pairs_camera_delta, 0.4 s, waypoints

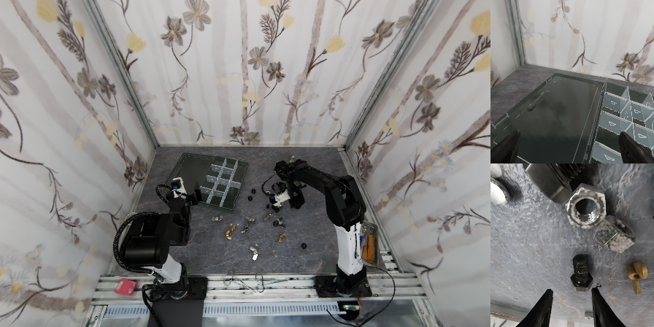R 242 188 965, 28 67 69, -8 -70 71, 36. L -264 103 912, -12 -66 75, 99 -17 0, 93. Camera 907, 2 -63 -77

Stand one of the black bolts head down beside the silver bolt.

R: position x=-11 y=-8 z=-5 rotation rx=+6.1 ry=-2.0 rz=-3.4 grip=+1 | L: position x=+0 y=+0 z=+0
